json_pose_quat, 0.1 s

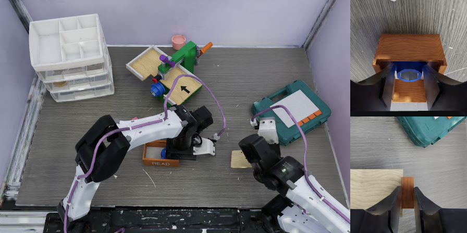R 190 -303 122, 71 -35 -62, -11 -91 39, 17. L 234 10 39, 2 0 -100, -100 8 -2, 41. Camera -153 4 980, 49 -1 -87, -1 -100 0
{"right": {"position": [0.190, -0.303, 0.122], "rotation": [0.207, 0.899, 0.027, 0.386], "gripper": 0.017}, "left": {"position": [0.234, 0.010, 0.039], "rotation": [0.007, -0.678, 0.735, -0.009], "gripper": 0.041}}

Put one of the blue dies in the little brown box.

{"right": {"rotation": [0.206, 0.899, 0.028, 0.386], "gripper": 0.001}, "left": {"position": [0.233, 0.010, 0.059], "rotation": [0.001, -0.679, 0.734, -0.010], "gripper": 0.040}}
